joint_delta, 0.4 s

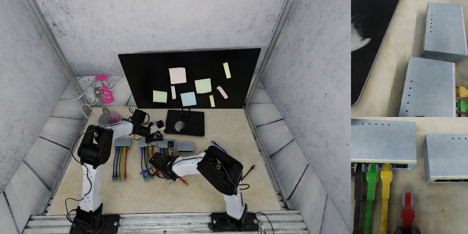R joints 58 111 58 -13 39 51, 303 -31 32, 71 -8 -70, -6 -100 5, 6. L joints -19 127 87 -23 46 53, 431 35 55, 8 -77 -63, -99 -11 2, 14. Camera -146 -47 877, 67 -1 -74, -1 -100 -1

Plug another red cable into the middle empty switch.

R478524510559493472494 L500500500500500500499
